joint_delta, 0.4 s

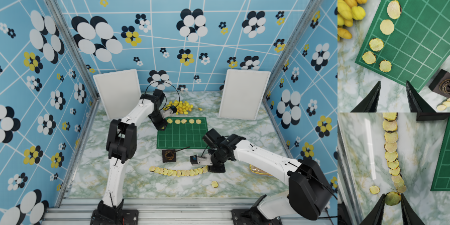R joints 38 84 55 -53 -6 -52, 201 -124 70, 3 17 -99, 100 -1 3, 32. L joints -20 131 114 -63 10 40, 446 111 61, 9 -21 -97, -88 -48 2, 50. Camera -114 62 882, 62 1 -78, 0 -100 -1

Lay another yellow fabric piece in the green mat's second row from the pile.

R344669691521371450490 L491293244569542582501
